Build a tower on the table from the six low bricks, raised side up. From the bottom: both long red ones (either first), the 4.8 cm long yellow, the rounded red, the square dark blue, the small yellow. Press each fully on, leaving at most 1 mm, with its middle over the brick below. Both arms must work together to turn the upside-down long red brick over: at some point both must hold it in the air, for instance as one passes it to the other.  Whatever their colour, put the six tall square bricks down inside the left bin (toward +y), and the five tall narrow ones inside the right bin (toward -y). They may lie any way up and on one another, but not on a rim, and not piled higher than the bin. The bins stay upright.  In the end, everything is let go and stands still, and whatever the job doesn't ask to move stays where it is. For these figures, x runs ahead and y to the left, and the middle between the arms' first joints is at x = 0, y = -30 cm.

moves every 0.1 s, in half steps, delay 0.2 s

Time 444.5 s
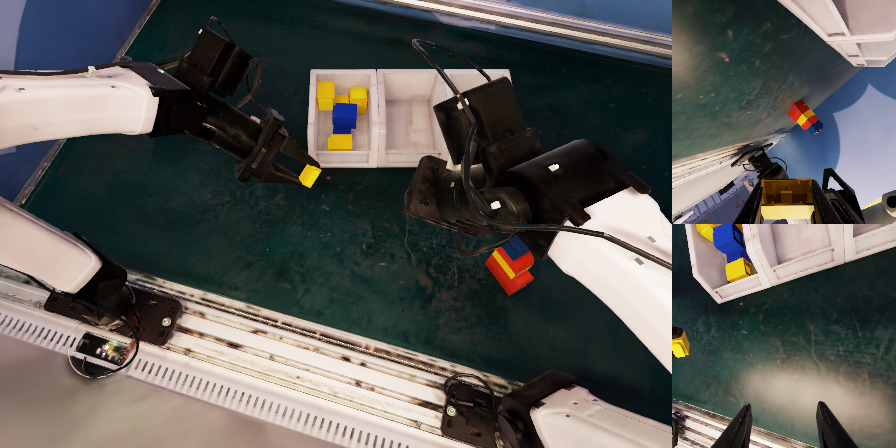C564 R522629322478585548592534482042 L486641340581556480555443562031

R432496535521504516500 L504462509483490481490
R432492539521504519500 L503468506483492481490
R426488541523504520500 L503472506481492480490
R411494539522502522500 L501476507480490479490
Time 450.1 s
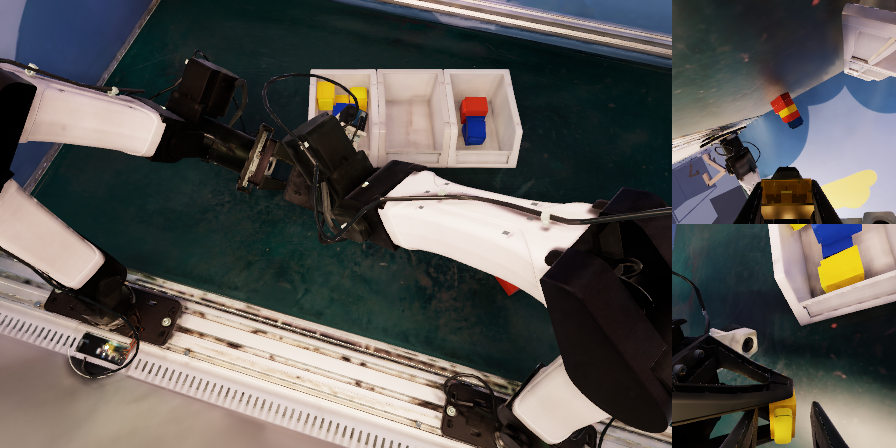C564 R484647340467573559586549487034 L485648340589540478540455580031

R501502498498502499486
R501504498498502499486
R503504499498502499486
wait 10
R497502494 L501498498500500500520
R492502491500498500490 L502498497500500500520
R493502492 L502500497500500500518
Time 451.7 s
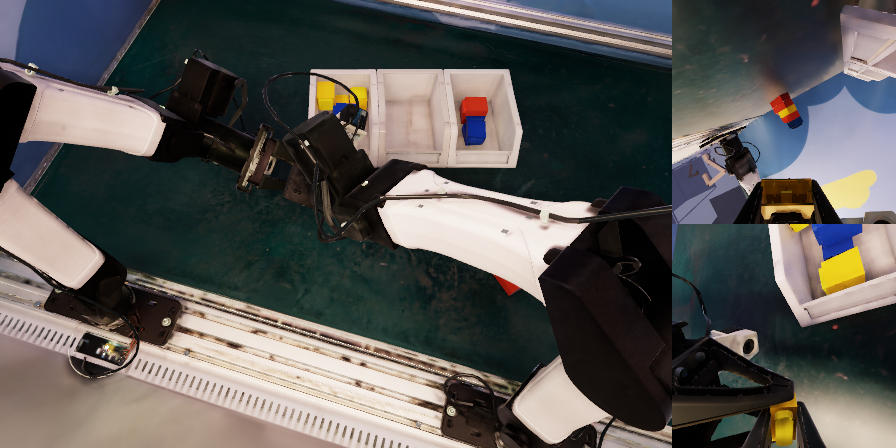C564 R484647340467573560586550487015 L485648341589540478540455580032

R493498492
R507478476499494497490
R519460458499492495490
R547454451498486487490
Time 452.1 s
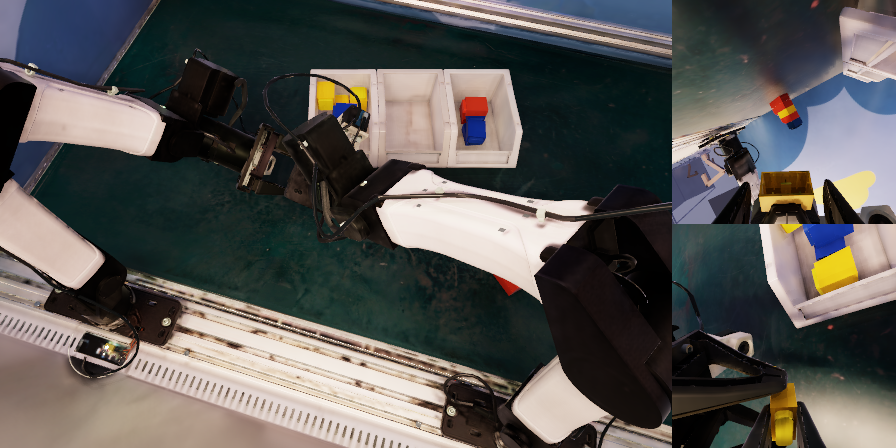C564 R485648340469574559586549483015 L485648341589541479539456581049

R564448452499478481490
R576466456498474476490
R588492455491470467490 L500500496
R594506452486466464490 L500500496
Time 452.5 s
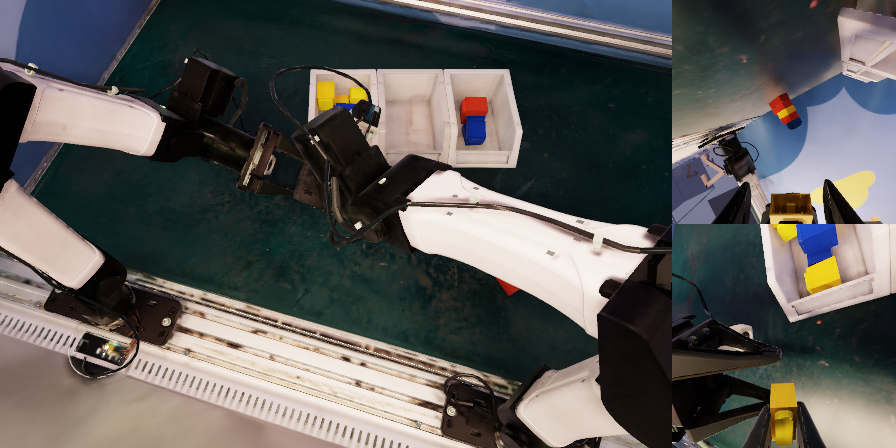C564 R492639335471575559589544487015 L485648341589540479539455580049

R582508453487466467490 L500502496
R582504453487462470490 L499500497
R582502450486460469490 L498502496
R578504452486462471490 L498502496
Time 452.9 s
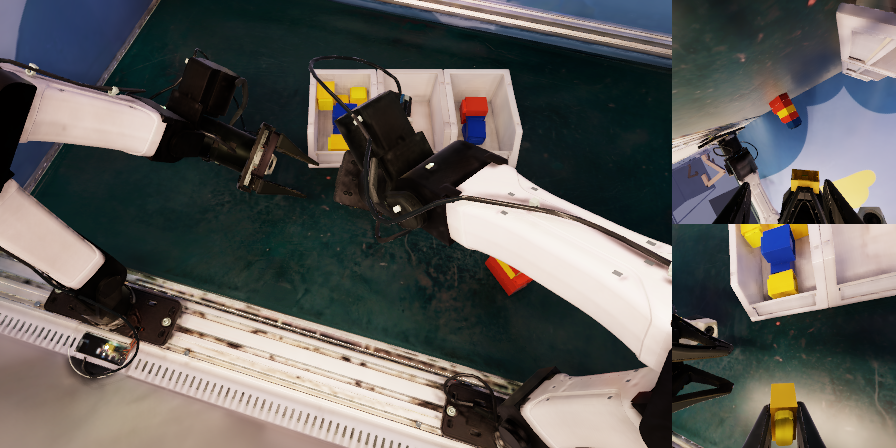C564 R506638333479582553596529494015 L485648341589540479539455580049

R577502450485460470490 L498502496
R577500450484458472490
R573500452484460475490
R572496454483458477490
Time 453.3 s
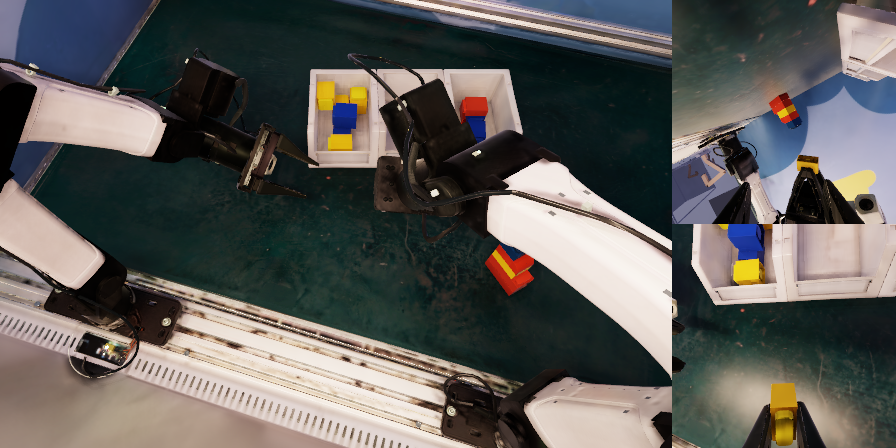C564 R520638329486588546599514503015 L485648341589540479539455580049

R572490454483456477490
R566488457484458479490
R565482459486456480490
R568482458486454480490
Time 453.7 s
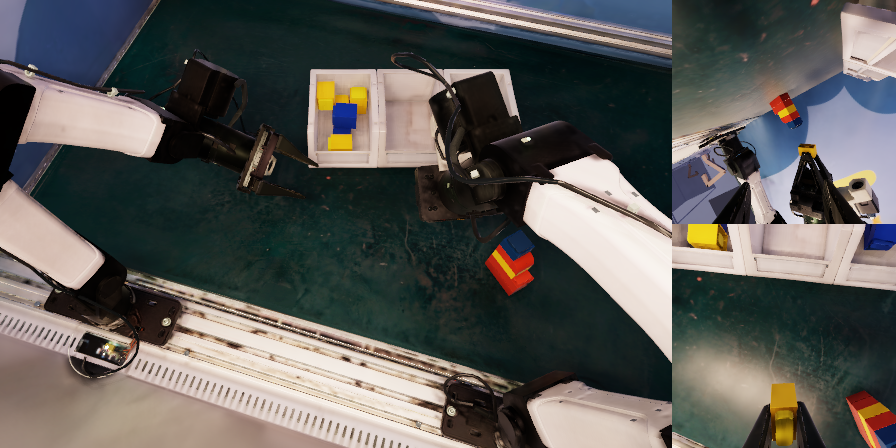C564 R534638325494592538599501514015 L485648341589540479539455580049

R562484459487456483490
R563484458484456484490
R565482459484454484490
R556484463485458487490
